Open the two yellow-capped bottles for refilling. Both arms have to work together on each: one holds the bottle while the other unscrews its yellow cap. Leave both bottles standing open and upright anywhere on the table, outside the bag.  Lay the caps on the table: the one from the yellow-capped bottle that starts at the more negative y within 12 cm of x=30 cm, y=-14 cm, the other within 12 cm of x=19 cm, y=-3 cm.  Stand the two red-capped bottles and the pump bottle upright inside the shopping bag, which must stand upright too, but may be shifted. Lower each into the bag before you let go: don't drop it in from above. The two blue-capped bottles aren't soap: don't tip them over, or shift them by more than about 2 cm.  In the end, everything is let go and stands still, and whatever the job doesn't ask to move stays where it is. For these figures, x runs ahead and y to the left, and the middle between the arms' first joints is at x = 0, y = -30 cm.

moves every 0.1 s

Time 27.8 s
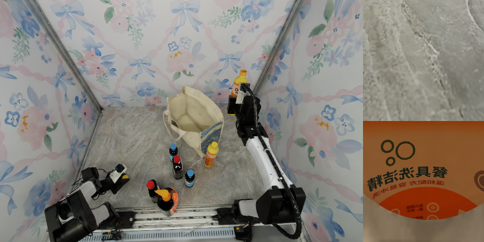C554 R565643390505519598600497495047 L421730320554567551570498429031

R530514509508500500490 L504508502504502498490
R521510508507499500490 L505505501502502498490
R521514509507499500490 L505501499502502497490
R522517510507499500490 L505498499501503497490
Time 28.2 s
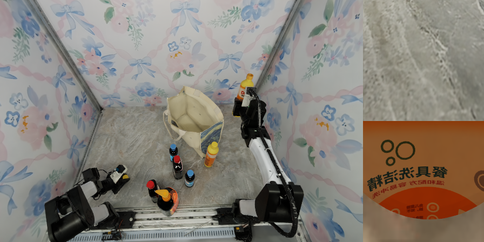C554 R574649392507517598600498494047 L421732321553566553570501429031

R527524511507500500490 L506498497500502496490
R523521510506500500490 L507498496499502496490
R524521509506501500490 L507497497500502496490
R523520509507500499490 L506497497500502496490
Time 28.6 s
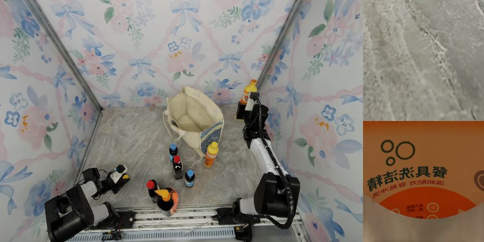C554 R582659394509518598600499491047 L421732321554566553570501428031

R526521510508500499490 L505497497500502497490
R522516508507500499490 L504498497
R522520507506501499490 L503499498
R522520506507500498490
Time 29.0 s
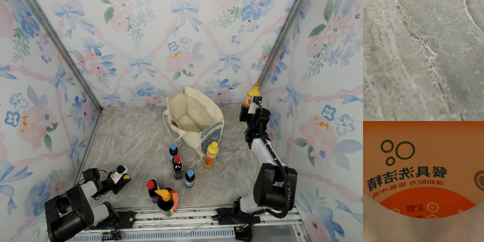C554 R589667397511518598599499488047 L423732320556564552568499427031

R525524507507500498490
R522520505506500498490
R522522505506501498490
R521522505507500498490
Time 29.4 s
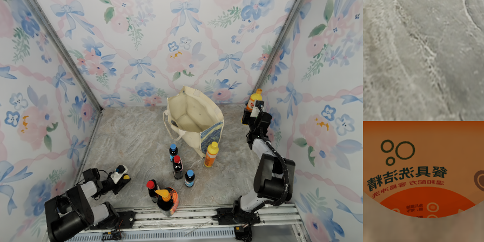C554 R596676399514519597599499486047 L423732320556564552568499427031

R523525506508500498490
R520521503506500498490
R519524501506501498490
R517524502506500498490
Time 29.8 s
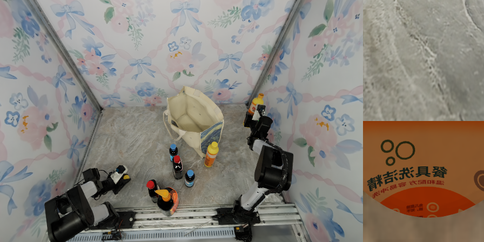C554 R603687401516518597599499484047 L423732320556564552568499427031

R519527503507500498490
R516523501506500498490
R515526499505500498490
R512525498506500498490
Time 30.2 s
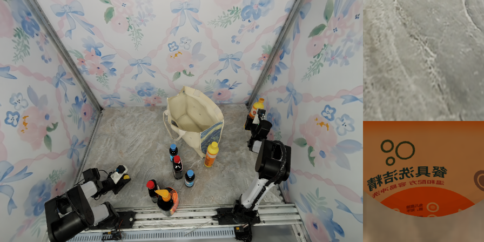C554 R608697403517518597598500482047 L423732320556564552568499427031

R510525499507499497490
R508521497506499498490
R505517496505499498490
R503511495506499498490
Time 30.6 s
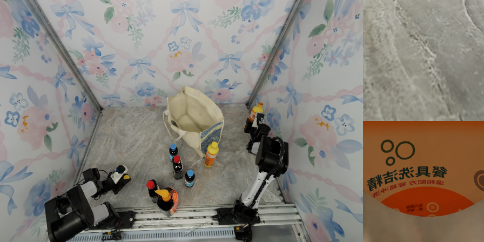C554 R611706404518518597598500482047 L423732320556564552568499427031

R502509496506499497490
R502511495505499498490
R502510494504499498490
R501509493504499499490
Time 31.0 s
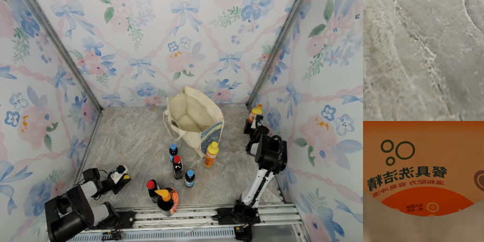C554 R611709404517516597598499483047 L423732320556564552568499427031

R501507493504499498490
R501508493504499499490
R501511493503499499490
R501511492
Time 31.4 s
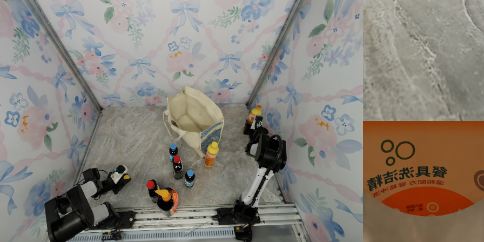C554 R611711405517515597599499483047 L423732320556564552568499427031

R501508492
R501505492
R500505492
R500505492
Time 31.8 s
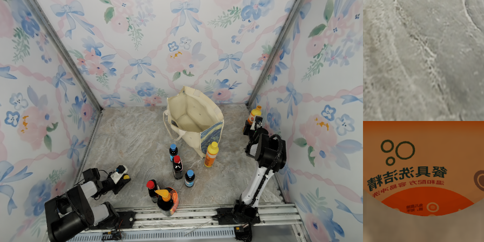C554 R611712404517513598599499483047 L423732320556564552568499427031

R500505493
R501505495
R500505497
R500504499
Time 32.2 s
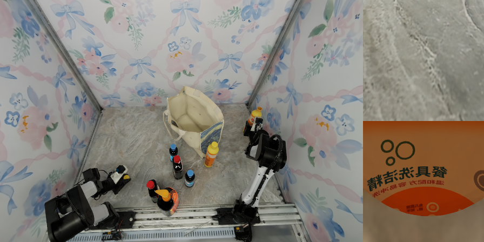C554 R611712403516511598599498484047 L423732320556564552568499427031

R500504499
R500504499
R500504499
R500504500
R500504500
R500504500
R500504500
R500504500
R499504500
R499504500499500501540 L500500500500500500526
R499504500499500501540 L500500500500500500526
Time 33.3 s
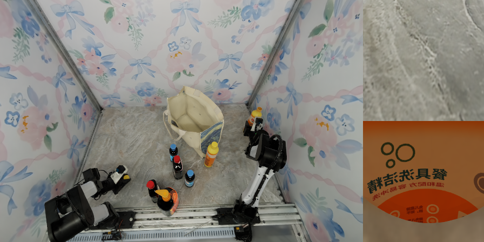C554 R611712403516510598599498484052 L423732320556564552568499427032

R499504500499500501535 L500500500500500500523
R499510499496500502500
R499511499496500502500
R499511499496500502500
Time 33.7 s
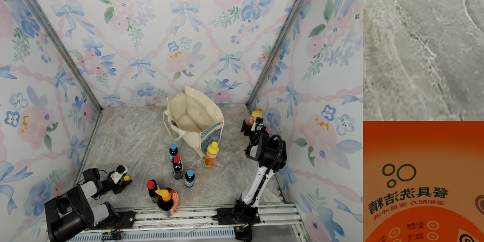C554 R611710403516508598599497484087 L423732320556564552568499427055

R499511499496500502500
R499510499496500502500
R498505490496500502500 L495489496
R496500482495500502500 L490479492
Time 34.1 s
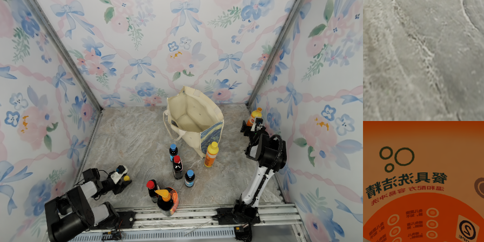C554 R611711403516510598599498484087 L423731320556564552568499427055

R494493471494500502500 L487466489
R495481467496500500500 L489459486
R497477475 L499468484498503497500
R496478475499500498500 L512468484497504495500
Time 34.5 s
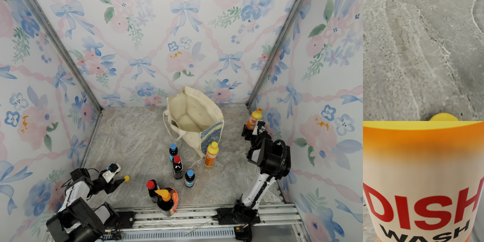C554 R610709393517517597598500482087 L417720318552566554570503429055

R494483472497499499500 L521465486497505494500
R492483466496499500500 L523456490499504494500
R493477464497499499500 L529457496500503494500
R492478463496499499500 L536463498498502492500
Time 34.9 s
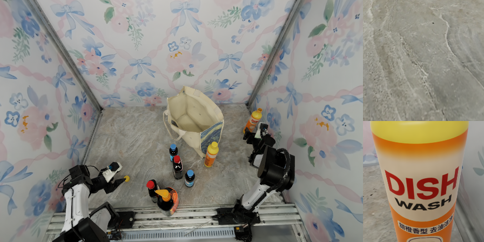C554 R608704382518521596598500482087 L423709316555565552565506424055

R491482462495498499500 L540467501497501492500
R493490472496498499500 L526475503496498493500
R494497484498498499500 L522476509497496494500
R495503493500498500500 L523477513498495496500
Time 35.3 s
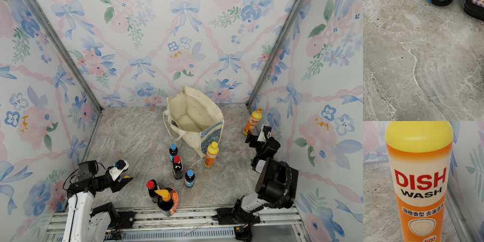C554 R607699374518523596598499482087 L435702315562563547561499421055

R496502496502498499500 L531474515500497497500
R497498498503498498500 L520476517502495498500
R501500511507499497500 L518474522503493498500
R504504523510499497500 L521473524503493499500
